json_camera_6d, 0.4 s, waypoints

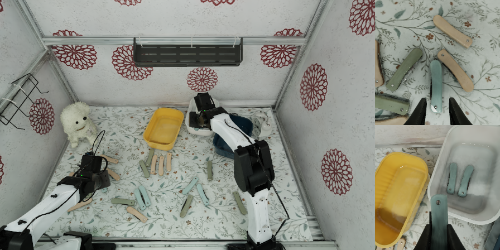R 39 -19 987, -23 5 97, 97 3 23, 22. L -368 228 887, -17 15 97, 95 -23 20, 28. Camera 893, 0 -64 -77
{"right": {"position": [0.039, -0.019, 0.987], "rotation": [0.016, -0.998, 0.058, 0.972, 0.029, 0.233], "gripper": 0.022}, "left": {"position": [-0.368, 0.228, 0.887], "rotation": [-0.257, -0.961, 0.104, 0.951, -0.232, 0.202], "gripper": 0.028}}

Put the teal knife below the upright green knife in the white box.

{"right": {"position": [0.039, -0.051, 1.086], "rotation": [0.206, -0.972, 0.117, 0.967, 0.220, 0.126], "gripper": 0.000}, "left": {"position": [-0.368, 0.228, 0.887], "rotation": [-0.257, -0.961, 0.104, 0.951, -0.233, 0.203], "gripper": 0.027}}
